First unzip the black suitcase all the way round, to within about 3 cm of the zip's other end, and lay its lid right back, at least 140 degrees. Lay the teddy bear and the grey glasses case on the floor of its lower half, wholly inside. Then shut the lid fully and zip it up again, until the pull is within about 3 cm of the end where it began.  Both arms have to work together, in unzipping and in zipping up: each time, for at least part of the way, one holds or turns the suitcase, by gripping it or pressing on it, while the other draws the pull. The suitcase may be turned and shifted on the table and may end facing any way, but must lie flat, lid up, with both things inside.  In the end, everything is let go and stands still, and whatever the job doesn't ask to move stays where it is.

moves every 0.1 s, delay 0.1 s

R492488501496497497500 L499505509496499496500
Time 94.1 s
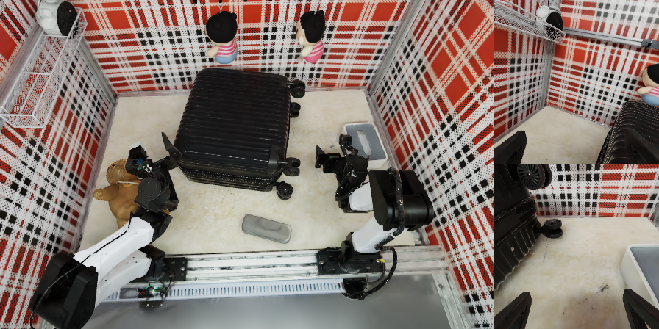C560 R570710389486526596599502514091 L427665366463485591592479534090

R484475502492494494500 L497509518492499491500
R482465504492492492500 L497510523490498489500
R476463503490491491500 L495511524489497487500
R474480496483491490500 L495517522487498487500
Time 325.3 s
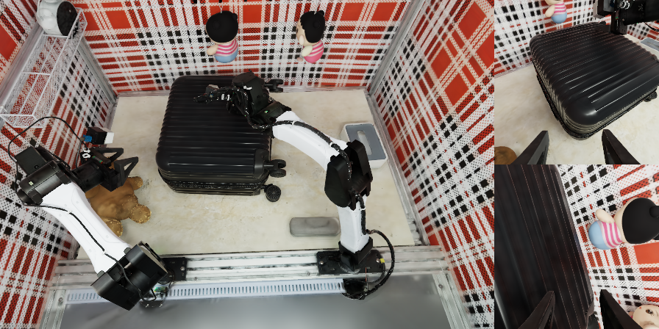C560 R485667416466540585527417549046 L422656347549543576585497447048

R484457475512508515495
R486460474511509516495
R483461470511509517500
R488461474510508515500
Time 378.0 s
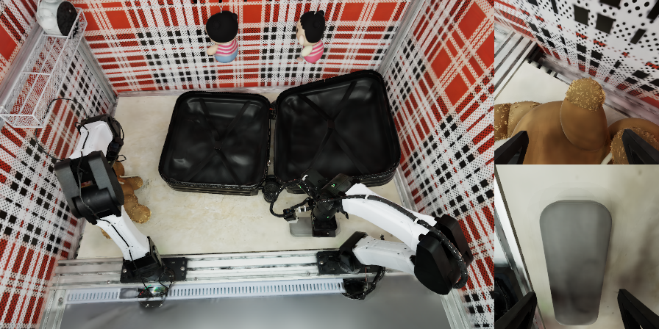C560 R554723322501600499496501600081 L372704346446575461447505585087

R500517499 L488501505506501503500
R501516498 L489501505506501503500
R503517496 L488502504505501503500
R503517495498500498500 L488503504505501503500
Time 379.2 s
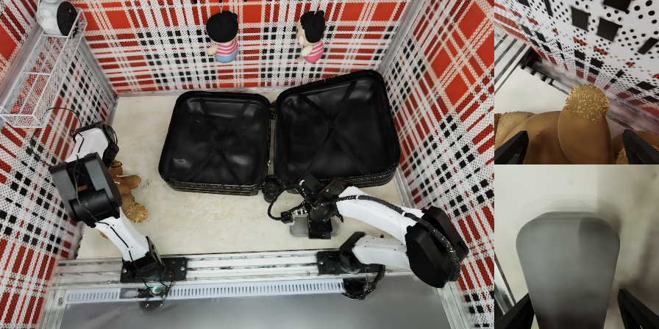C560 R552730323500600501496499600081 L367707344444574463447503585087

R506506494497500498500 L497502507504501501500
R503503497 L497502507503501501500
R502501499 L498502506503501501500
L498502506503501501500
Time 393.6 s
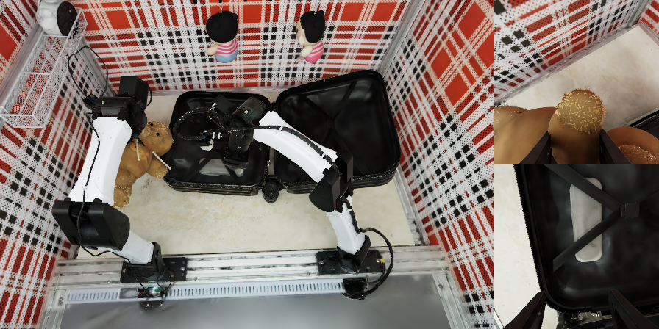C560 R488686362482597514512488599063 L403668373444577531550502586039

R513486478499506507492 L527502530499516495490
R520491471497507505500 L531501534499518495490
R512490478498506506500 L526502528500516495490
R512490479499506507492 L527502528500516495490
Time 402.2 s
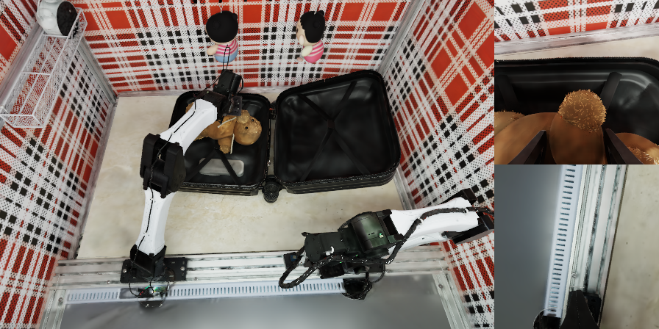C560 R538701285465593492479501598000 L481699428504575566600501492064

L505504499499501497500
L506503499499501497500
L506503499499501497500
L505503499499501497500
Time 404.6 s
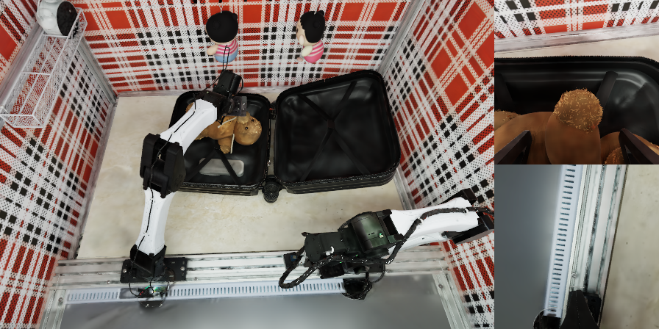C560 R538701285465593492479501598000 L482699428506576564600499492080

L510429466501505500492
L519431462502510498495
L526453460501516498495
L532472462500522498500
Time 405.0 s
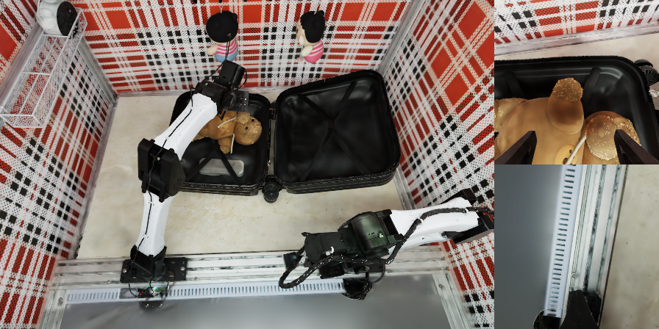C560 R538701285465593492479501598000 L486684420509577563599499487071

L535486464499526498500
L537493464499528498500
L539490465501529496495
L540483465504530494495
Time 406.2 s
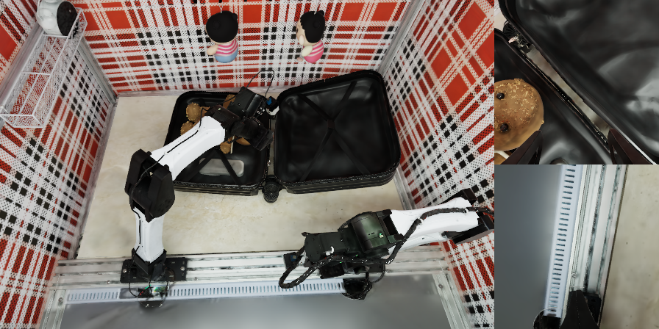C560 R538701285465593492479501598000 L514690385550579535564494424059

L528475453508530487500
L527475453508531487500
L525475451508531486495
L524475450508531486495
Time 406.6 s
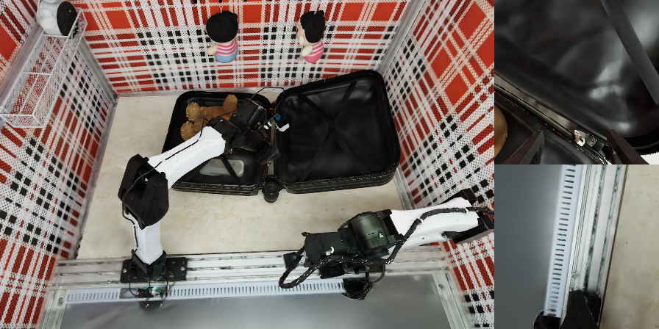C560 R538701285465593492479501598000 L520691372562575522542492410057

L518475463507523487500
L516474463507523487500
L514475460508524486500
L512476466507520487500
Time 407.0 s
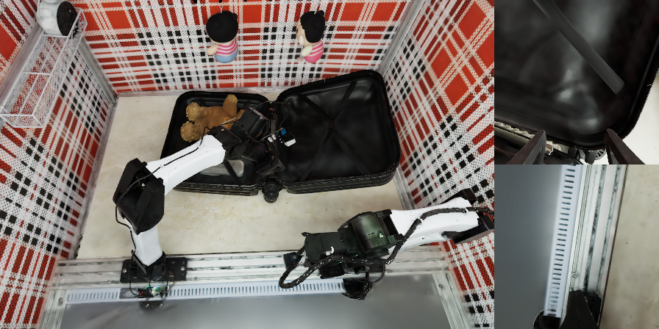C560 R538701285465593492479501598000 L524691360570571510521493403053

L512476461506522486500
L511475458507523485500
L509476465506519487500
L522473474505514489500
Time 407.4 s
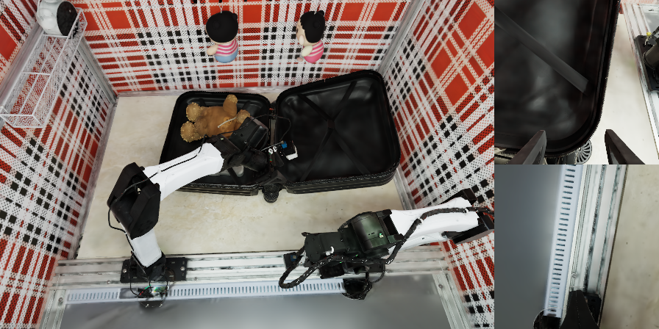C560 R538701285465593492479501598000 L526692350575567499504495400053

L537470485504509490500
L535471491504507491500
L541475494503504492500
L541481496501502495500
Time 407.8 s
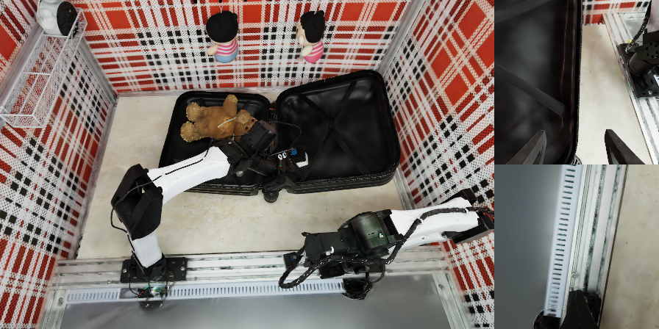C560 R538701285465593492479501598000 L534688344578563494494498400053

L535484499501501496500
L536483497501501496500
L532484497500500497500
L533483498500500497500
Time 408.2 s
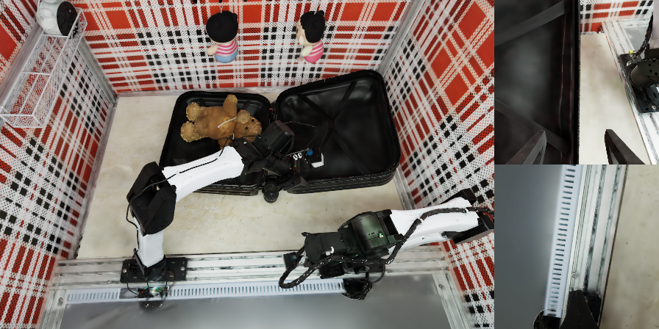C560 R538701285465593492479501598000 L545686344579562494493499400053

L524486497
L518489496
L515490497
L518489498
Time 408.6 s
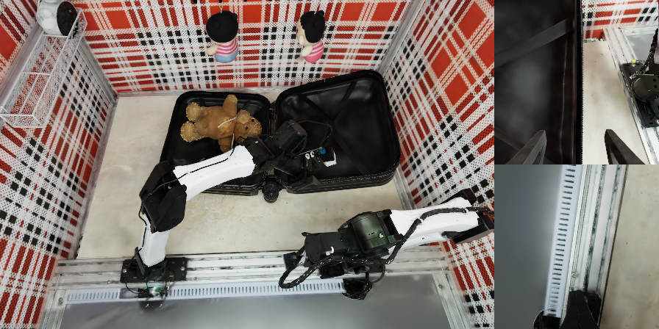C560 R538701285465593492479501598000 L552685344579561495494500400053

L517489496
L515489496
L513489496
L513489497
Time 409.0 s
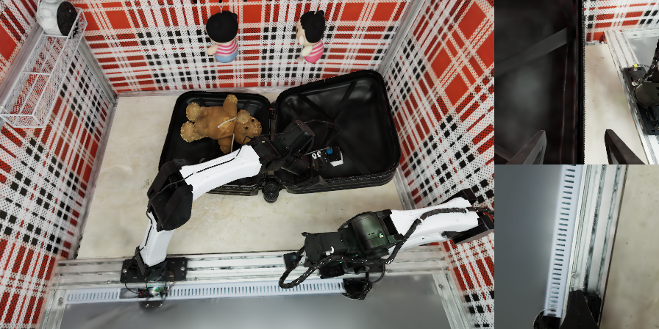C560 R538701285465593492479501598000 L556685344579561495494499400053

L513489497
L511490496
L508490496
L506491497
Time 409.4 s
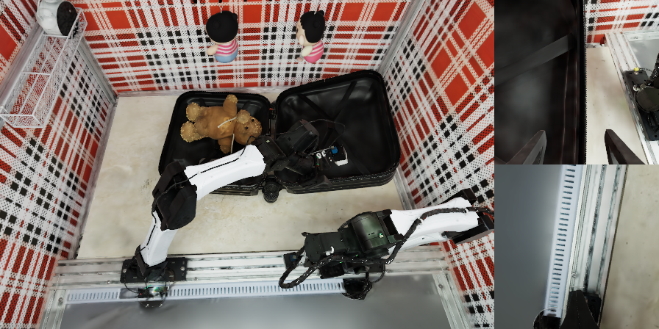C560 R538701285465593492479501598000 L558684344579561495494499400053

L505490497
L505490497
L504491497
L503494497
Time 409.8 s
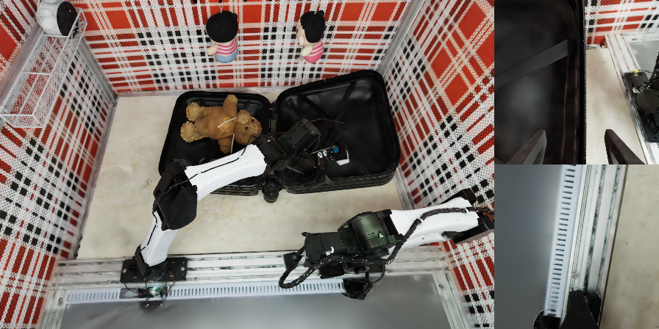C560 R538701285465593492479501598000 L559683344579561495494500400053

L501498498
L501500498
L500500498
hold
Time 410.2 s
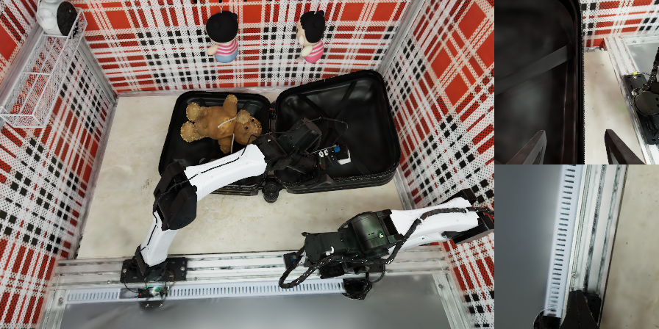C560 R538701285465593492479501598000 L560682343580560495494500400053

hold
hold
hold
hold
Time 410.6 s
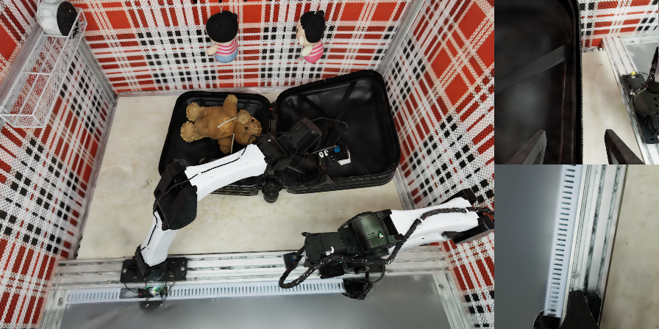C560 R538701285465593492479501598000 L560682343580560494493499400053

L507504500
L514509499
L518513498
L518514497500500499500
L516509500
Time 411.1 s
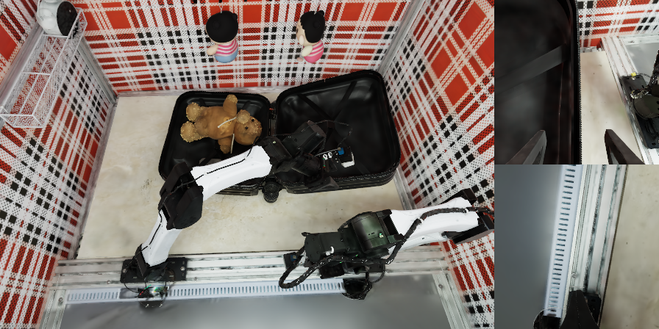C560 R538701285465593492479501598000 L563685342579561492492498400053

L511501503501498498500
L511498505502498497500
L510498504502498497500
L511501504502499498500
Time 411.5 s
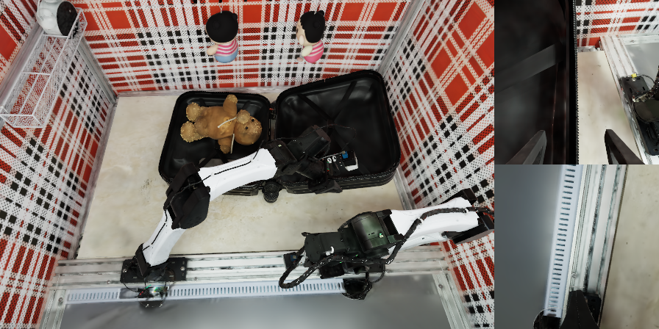C560 R538701285465593492479501598000 L566688341579560491492496400053

L511504503
L510504503
L508503502
L506501503
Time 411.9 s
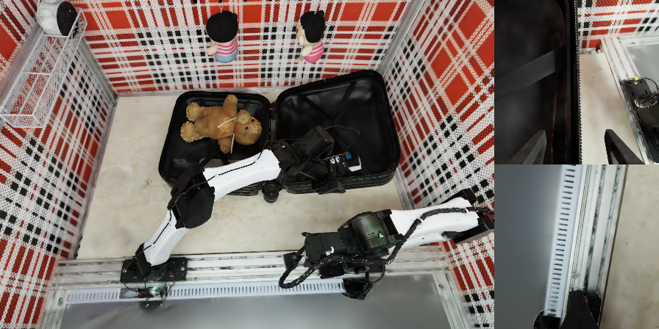C560 R538701285465593492479501598000 L569689341580560491491496400053

L504500504502498499500
L502499504502498499500
L502500505502498499500
L502500505502498499500
L502499505502498499500
L502500504
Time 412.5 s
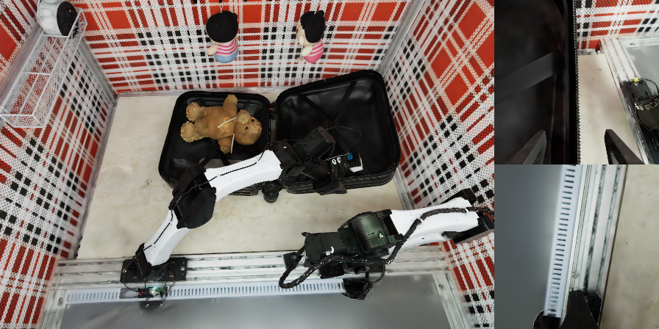C560 R538701285465593492479501598000 L570689341580559491491497400053

L501501503
L500501502
L500502501
L499502500
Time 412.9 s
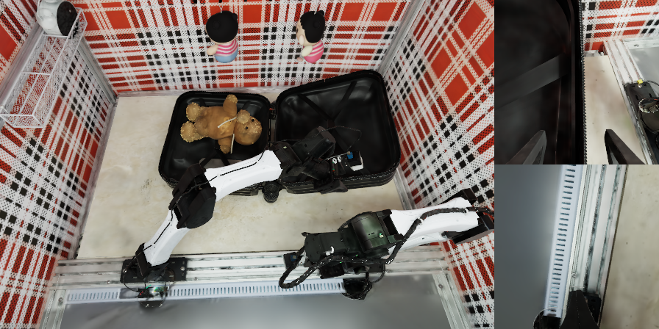C560 R538701285465593492479501598000 L570688342581559493492498400053

L499503499
L499503499
L499502499
L499503499
L499503499
L499503499
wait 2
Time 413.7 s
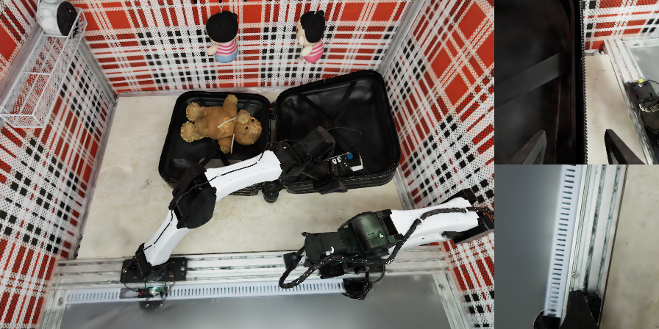C560 R538701285465593492479501598000 L570689342580559493493498400053

L500500500500500500495
L500499500500500500495
L500499500500500500490
L500500500500500500490
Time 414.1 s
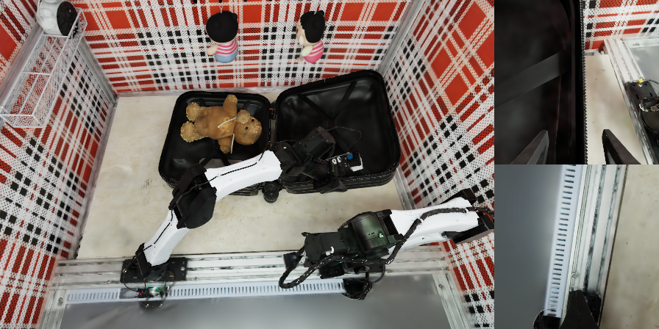C560 R538701285465593492479501598000 L570689342580559493493498400047

L500500500500500500490
L500499500500500500490
L500500500500500500490
L500499500500500500490
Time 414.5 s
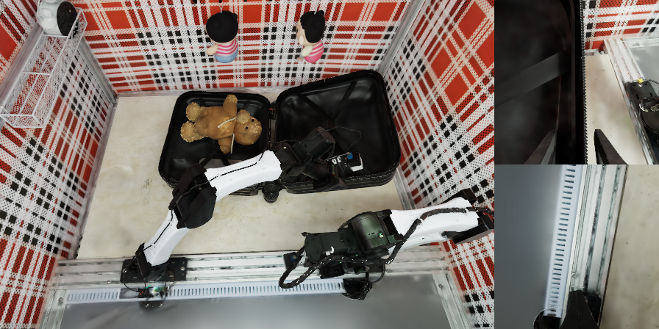C560 R538701285465593492479501598000 L570689342580559493493498400032

L500500500500500500490
L500499500500500500490
L500499500500500500490
L500499500500500500491
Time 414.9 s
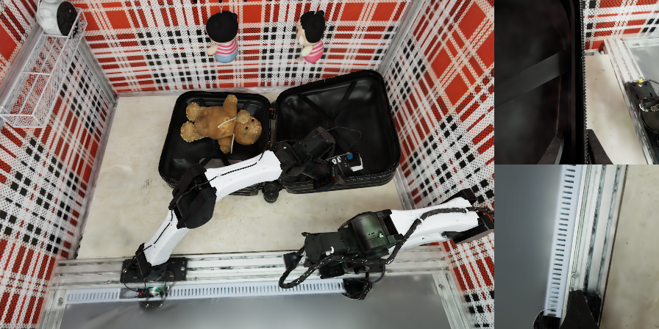C560 R538701285465593492479501598000 L570689342580559493493498400017

L500500500500500500492
L500500499500500500494
L500500498499501500495
L500500497499501500495
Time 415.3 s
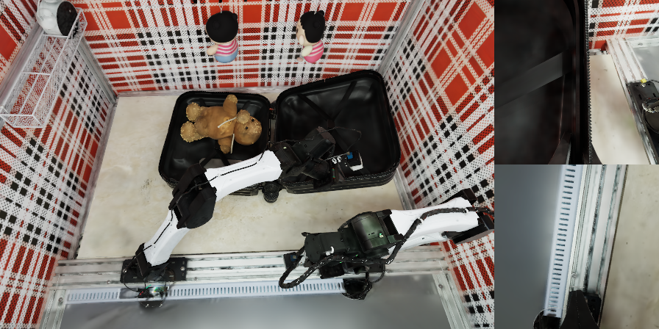C560 R538701285465593492479501598000 L570689343580559495494499400007

L500499497498501500495
L500499497498500500495
L500499497498500500505
L500500497
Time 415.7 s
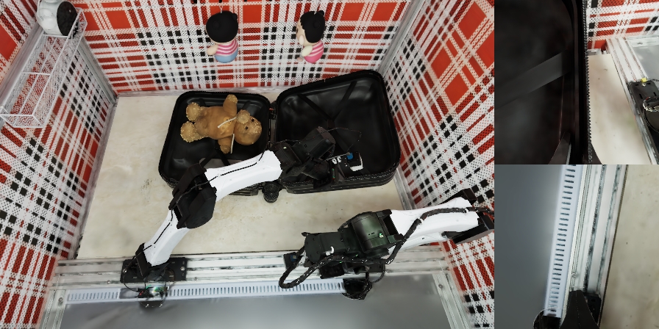C560 R538701285465593492479501598000 L570689343580559495493500400006

L500500497
L500499497
L500500497
L500500497
L500500497
L500500498
L500500497
L500499497
L500500498
L499500498
L499500498
L500500498
L500494499499500499500
L500488500500500497500
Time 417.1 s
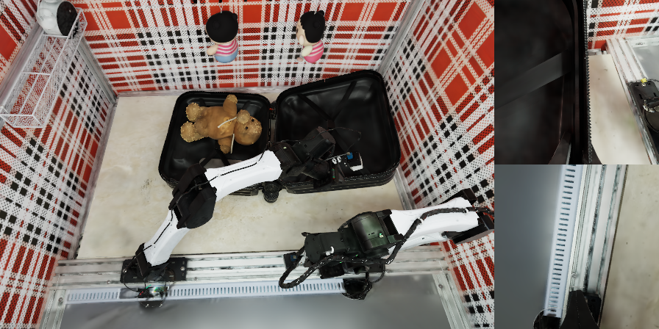C560 R538701285465593492479501598000 L570689343580559495493500400006

L501483501500500496500
L502477502501500495500
L502472502502500494500
L503466503502500492500
L503461504503500491500
L504455505504500490500
L504449507504500488500
L504444508505499487500
L501437511505499484500
L497431514506498481500
L493425517506497478500
L495425514506498478500
L495426514507499479500
L497428514507499481500
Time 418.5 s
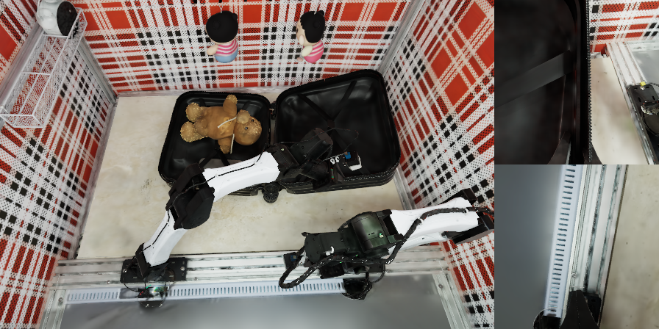C560 R538701285465593492479501598000 L570688343582557495495499400007

L497429514507499482500
L497430515507499482500
L493424518508498479500
L494425517508498479500
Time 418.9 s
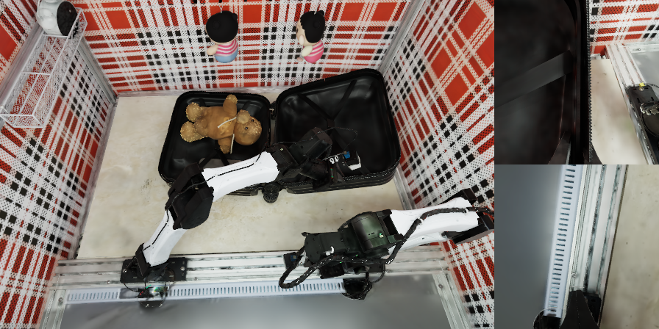C560 R538701285465593492479501598000 L569687343583555495494498400007

L495429517508497481500
L492430520509495480500
L489429523509494478500
L490430522509494479500
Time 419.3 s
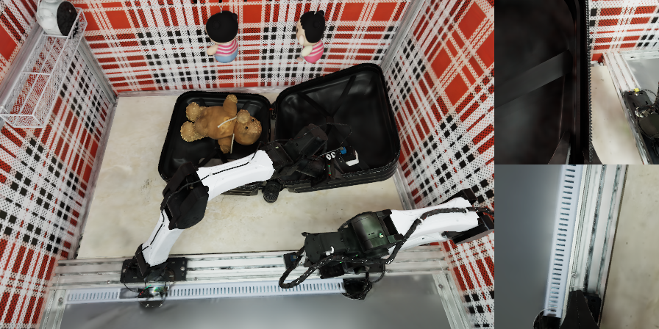C560 R538701285465593492479501598000 L568683343586550493494498400007

L487428526509493478500
L484430529509491477500
L485434528510491479500
L482433530509491478500
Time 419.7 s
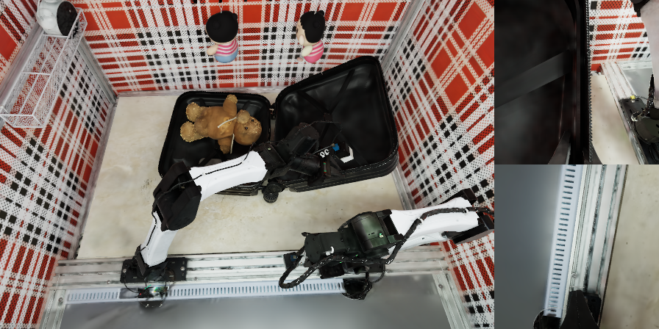C560 R538701285465593492479501598000 L566678343591542493493498400007

L479433531509490477500
L481438531509490480500
L476438531508490478500
L472439531507489477500
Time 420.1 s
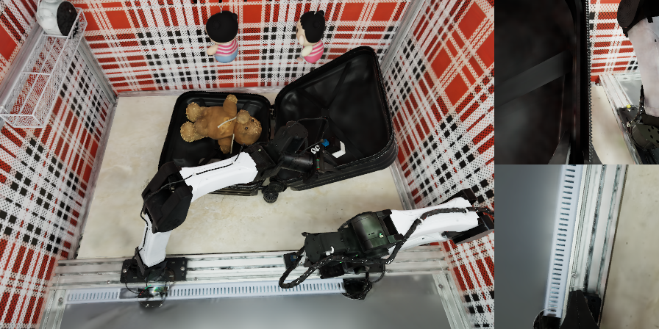C560 R538701285465593492479501598000 L562672343595531493493498400007

L464438530506489474500
L459440531505489474500
L455443533504488477500
L451447534503487480500
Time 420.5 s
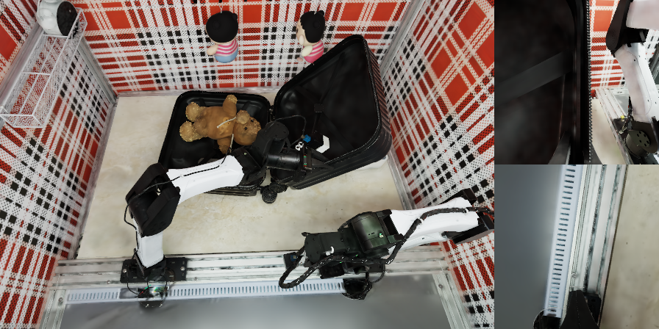C560 R538701285465593492479501598000 L554664343598515491492498400007

L448451535502487482500
L445454536501486483500
L455459538502485486500
L455464537502485486500
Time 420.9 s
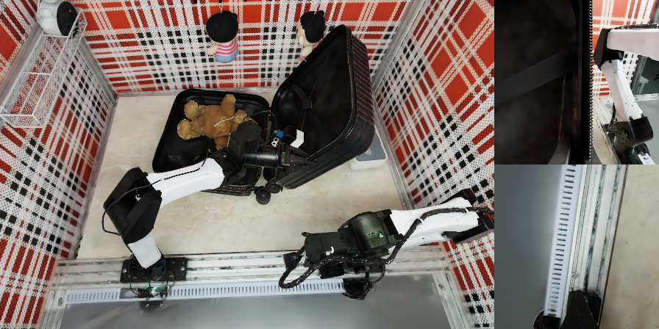C560 R538701285465593492479501598000 L541657341599503487487495401007

L454468536501485486500
L457473534501485487500
L455474533500485486500
L455476532500486486500
